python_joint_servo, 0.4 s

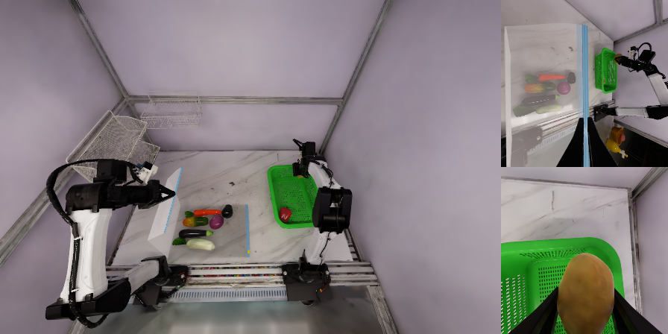R joints -5 106 86 -40 4 -7, 462 -348 146, 47 -12 -87, -1 -99 12, 62. L joints 6 64 91 -89 40 -15, 205 219 351, 41 -60 -68, 2 -75 67, 3. Camera -122 -47 911, 63 -3 -78, -2 -100 2
right.servo_j([-0.094, 1.852, 1.506, -0.701, 0.062, -0.116])
right.gripper.move(0.062)
left.servo_j([0.106, 1.118, 1.583, -1.552, 0.700, -0.259])
left.gripper.move(0.003)

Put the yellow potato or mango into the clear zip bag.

right.servo_j([0.016, 1.645, 1.391, -0.839, 0.039, -0.172])
right.gripper.move(0.057)
left.servo_j([0.101, 1.110, 1.583, -1.552, 0.699, -0.259])
left.gripper.move(0.000)
